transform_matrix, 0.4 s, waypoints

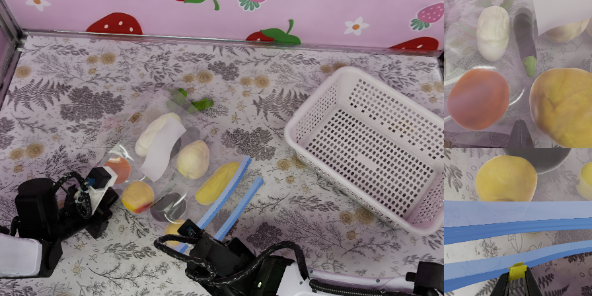R 174 16 31, 41 36 -84, 77 -63 11, 15. L 300 226 24, 68 -54 -50, -64 -76 -6, 0. Camera -17 4 839, 48 0 -88, 5 -100 2
right matrix: 0.491 0.769 0.409 0.174 0.689 -0.630 0.359 0.016 0.534 0.106 -0.839 0.031; gripper: 0.015
left matrix: 0.347 -0.644 0.682 0.300 -0.360 -0.762 -0.537 0.226 0.866 -0.059 -0.497 0.024; gripper: 0.000

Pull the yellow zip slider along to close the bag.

right matrix: 0.481 0.763 0.432 0.235 0.671 -0.638 0.378 -0.032 0.564 0.108 -0.819 0.035; gripper: 0.000
left matrix: 0.409 -0.652 0.638 0.288 -0.357 -0.758 -0.545 0.224 0.840 -0.005 -0.543 0.010
